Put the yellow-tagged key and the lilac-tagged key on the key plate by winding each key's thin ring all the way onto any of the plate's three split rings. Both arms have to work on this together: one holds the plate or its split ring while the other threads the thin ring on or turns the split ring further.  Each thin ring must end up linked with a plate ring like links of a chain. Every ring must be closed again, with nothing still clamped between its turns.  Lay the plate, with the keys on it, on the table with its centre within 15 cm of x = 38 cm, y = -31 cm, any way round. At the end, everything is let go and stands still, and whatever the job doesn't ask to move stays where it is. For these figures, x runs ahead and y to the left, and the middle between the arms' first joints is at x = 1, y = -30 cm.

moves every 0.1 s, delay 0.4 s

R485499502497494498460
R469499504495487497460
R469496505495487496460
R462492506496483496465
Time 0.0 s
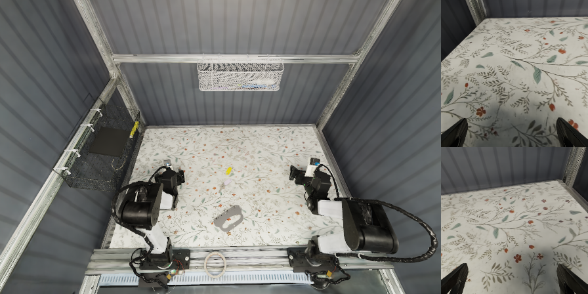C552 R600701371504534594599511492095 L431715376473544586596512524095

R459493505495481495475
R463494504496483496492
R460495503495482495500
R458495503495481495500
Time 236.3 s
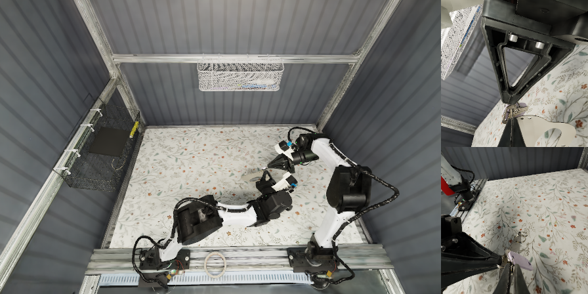C552 R551675358407535492497515599005 L548678353507510599560579487001

R500503497498501507500 L503504499499499478499
R499503497498500505500 L502505499499499484499
R499503497498500503500 L502505499499500490499
R499503497 L502506499499500495499
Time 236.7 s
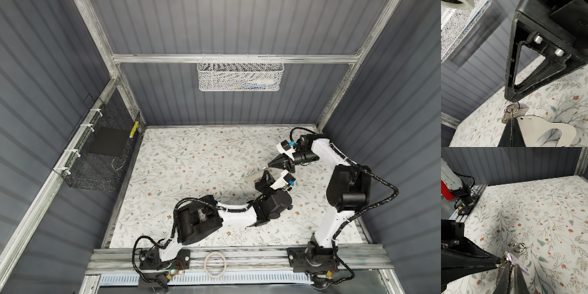C552 R551674358405529493497514599005 L548677353507510599576564488001

R500502497 L502506499
R500503497 L502506499
R500503497 L502506499
R500503498 L502506500
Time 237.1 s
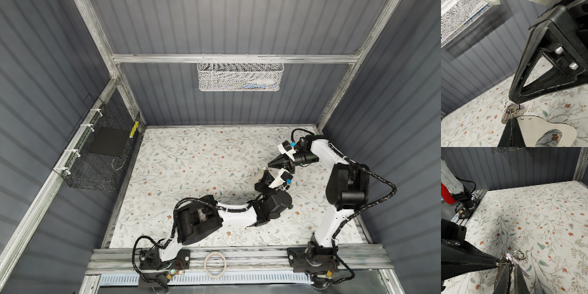C552 R551675358404525493497514599005 L548677353507510599584554489001

R500502499 L502505500
L501505500
L501503500
hold
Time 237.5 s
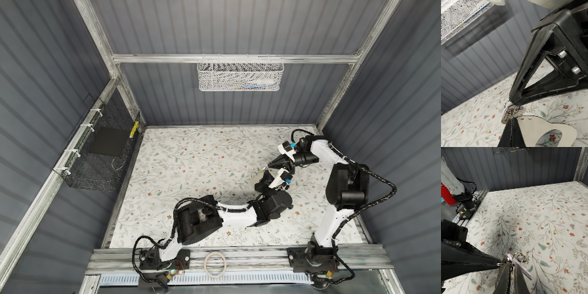C552 R551675358403525493496515599005 L549677353507510599585551489001

hold
hold
hold
L500500500500500495499
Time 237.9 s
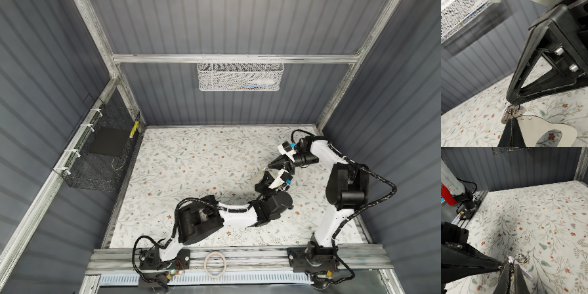C552 R551675357403524493496515599005 L549678353507510599585552488001

R501501500 L501500500500499490499
L501500500500499490499
L501500500500500493499
R501500500500500500495 L500499500500500495499
R500500500500500500495 L500498500501500497499
L500498500
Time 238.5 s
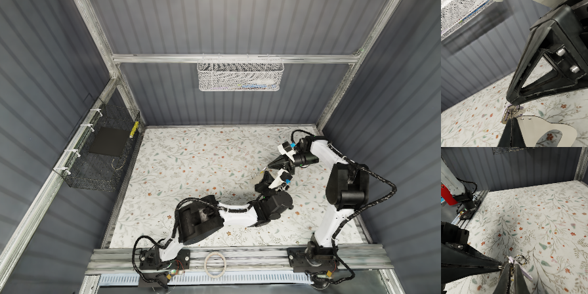C552 R551675357403524493497516599005 L549679353507510599587548488001

hold
hold
R500500500500500500507
hold
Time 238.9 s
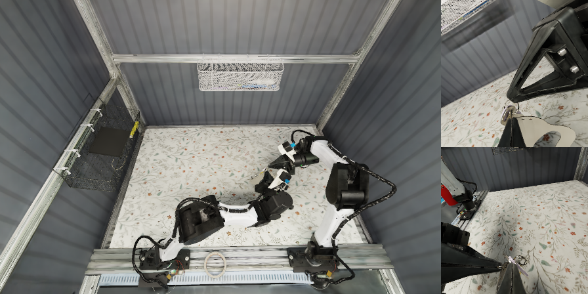C552 R552675357403524493497516599000 L549679353508510599588545489001

hold
L499502500
L499502500
L499502500
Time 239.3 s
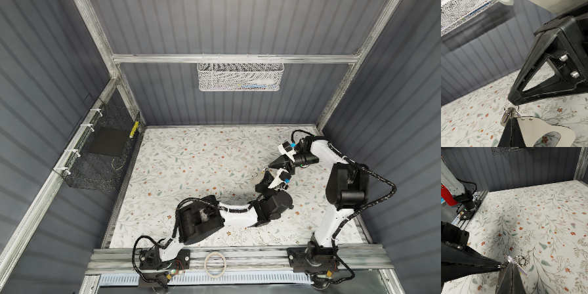C552 R552675358403524493497516599000 L550678353508509599589544489001

L499503500
L499503500
L499502500
hold
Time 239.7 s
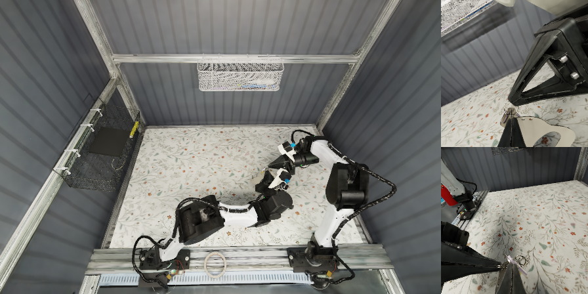C552 R552675358403524493497516599000 L550678353508509599589544489001

hold
hold
R503499500
R505499500
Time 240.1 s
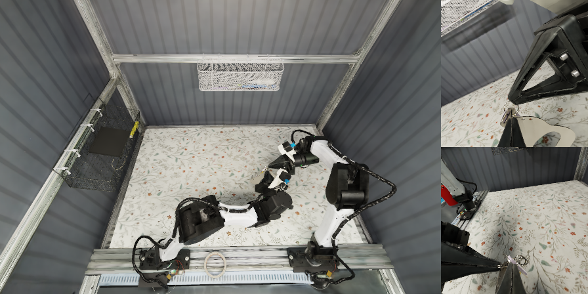C552 R552675358403524493497516599000 L549678353508509599589544489001

R505499501496502500500 L499501500499504500499
R503499502492504499500 L498500500499508500499
R501499502488505500514 L498498500500512500499
R500500501486507500509 L500488501501514497499
R500498502486508501500 L500476503502515493499
R500495503486509502500 L501470504502515491499
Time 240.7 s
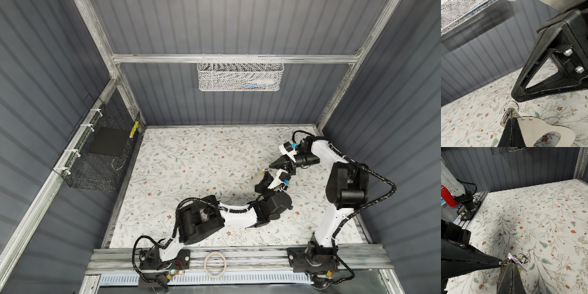C552 R553676358403524493498519598000 L549682352510511599587547486001

R501490505489509503500 L501470503502515491499
R501488505489509504500 L502473502502516492499
R501488505494506503500 L503476501502512493499
R500488505498504503500 L503477501502508493499
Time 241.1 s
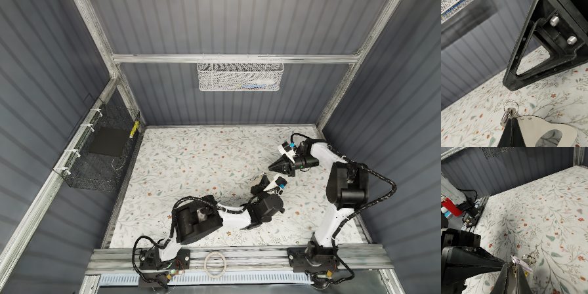C552 R553679357403523494503536593009 L548686352521514597583550475001

R500487504502502502500 L504477501503504493499
R500488503504502501500 L501477501503502494499
R500488502505501501500 L500478501503501494499
R500488502505501501500 L499479502502501494499
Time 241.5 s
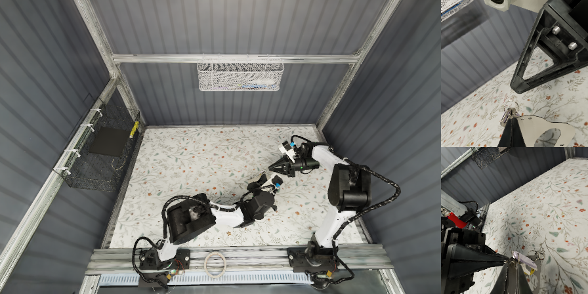C552 R553680357402520498509549587009 L547684352533514593580548464001

R500489501505501501500 L498481502502501495499
R500492501504501501500 L498485502501500496499
R500496501 L499493501
hold
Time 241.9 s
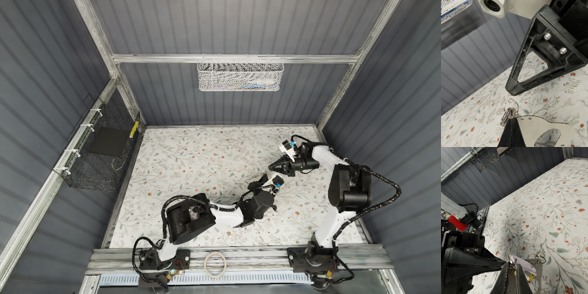C552 R553679358402520500509550586009 L549682352536513592580547462001

R500503500 L501503500
R500503500 L501503500
R500502500 L501503500
L501503500
